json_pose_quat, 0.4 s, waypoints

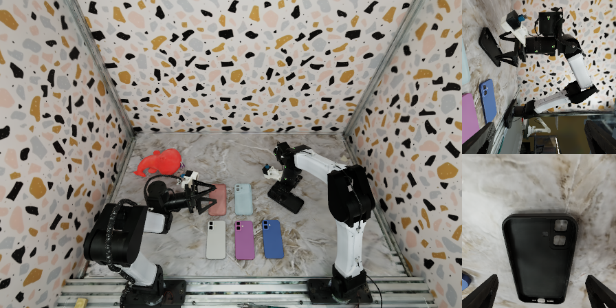R 362 -176 41, -3 -1 -100, 76 -65 -1, 94. L 272 118 179, 19 -98 0, 1 1 100, 93. Camera -136 61 893, 64 -1 -77, -1 -100 1
{"right": {"position": [0.362, -0.176, 0.041], "rotation": [0.000, -0.909, -0.416, 0.014], "gripper": 0.094}, "left": {"position": [0.272, 0.118, 0.179], "rotation": [0.705, 0.702, 0.070, 0.065], "gripper": 0.093}}

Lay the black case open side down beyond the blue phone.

{"right": {"position": [0.360, -0.173, 0.014], "rotation": [0.000, -0.905, -0.426, -0.003]}, "left": {"gripper": 0.094}}
